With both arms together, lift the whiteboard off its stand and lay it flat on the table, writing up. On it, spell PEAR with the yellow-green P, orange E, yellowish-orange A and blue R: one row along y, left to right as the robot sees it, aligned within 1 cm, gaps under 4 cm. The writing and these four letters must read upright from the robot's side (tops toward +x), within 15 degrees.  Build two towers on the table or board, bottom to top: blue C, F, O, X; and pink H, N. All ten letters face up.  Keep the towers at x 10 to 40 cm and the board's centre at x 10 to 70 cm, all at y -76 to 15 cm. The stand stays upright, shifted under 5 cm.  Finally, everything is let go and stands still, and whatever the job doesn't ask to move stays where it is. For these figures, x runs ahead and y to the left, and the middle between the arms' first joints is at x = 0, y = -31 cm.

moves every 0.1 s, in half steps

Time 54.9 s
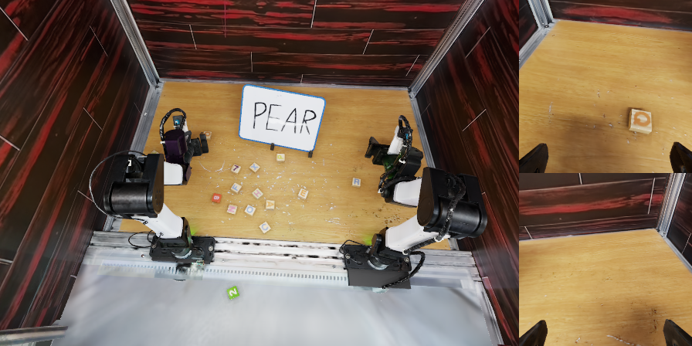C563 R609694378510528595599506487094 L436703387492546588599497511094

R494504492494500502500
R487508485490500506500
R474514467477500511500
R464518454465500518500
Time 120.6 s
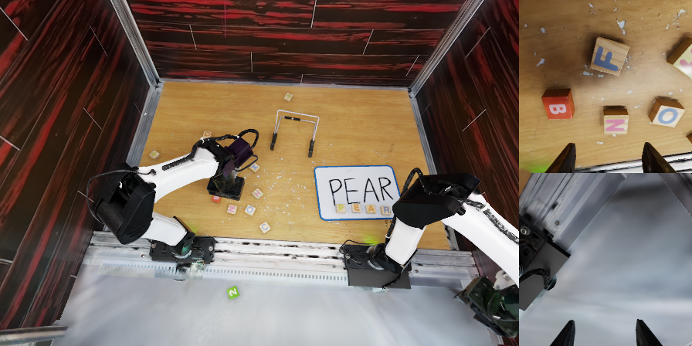C563 R625681248501600499563498423049 L476708329501600499597499477050

R492512504
R494512502
R496510500
R496510500
R496510500
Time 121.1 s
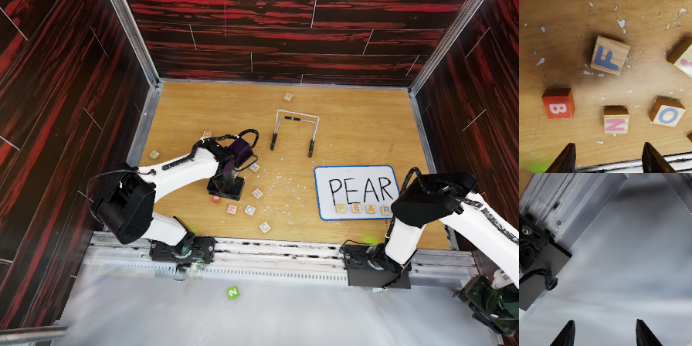C563 R625682249501600499563498423049 L475708329501600499597499477050

R496510500
R498508500
R500504498
hold
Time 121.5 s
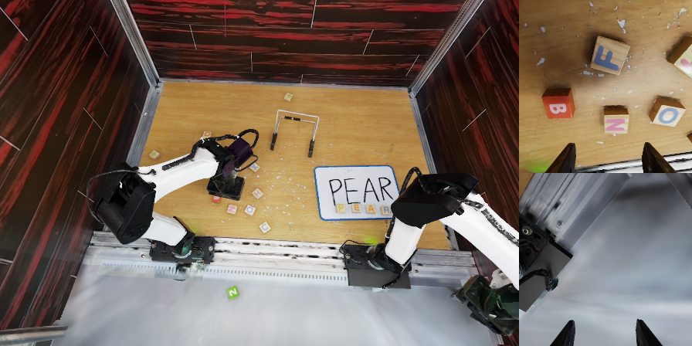C563 R625683249501600499564499423049 L475708329501600499597499477050

hold
hold
hold
L505504482
L512508463500504502500
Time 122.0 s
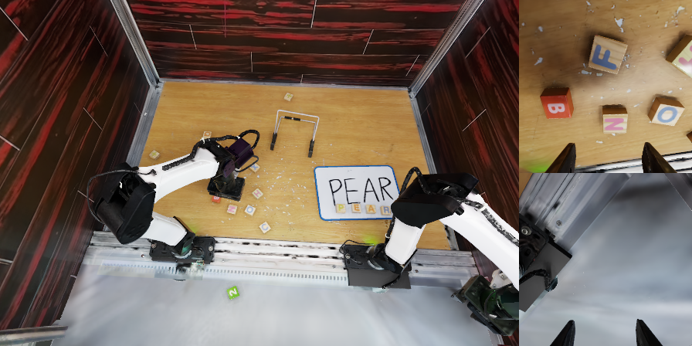C563 R625683249501600499564499423049 L477708328501600499597499476050

L510526459
L502544464502500502500
L493544480
L498534494504494498500
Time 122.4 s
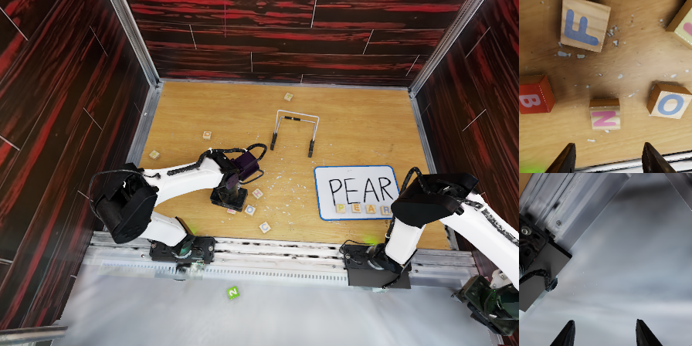C563 R625683249501600499564499423049 L477713322499600498596501472050

L500520504506494498500
L500514504504494498500
L496512500
L494512496
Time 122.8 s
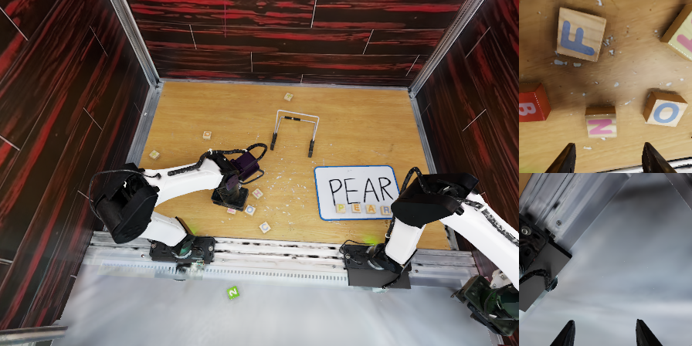C563 R625683249501600499564499423049 L479713323501600500596499473050

L492512496
L490512495
L492510496
L496504498
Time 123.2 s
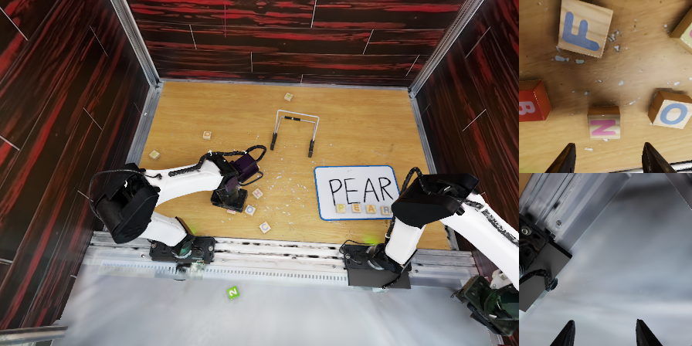C563 R625683249501600499564499423049 L478715322500600500597500474050

hold
hold
hold
hold
L496514500
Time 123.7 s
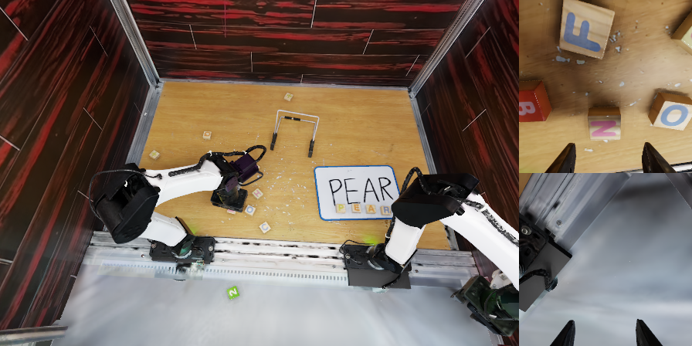C563 R625683249500600499564499423049 L478715322500600500597500475050

L492528500
L492536500
L496536504
L502528510
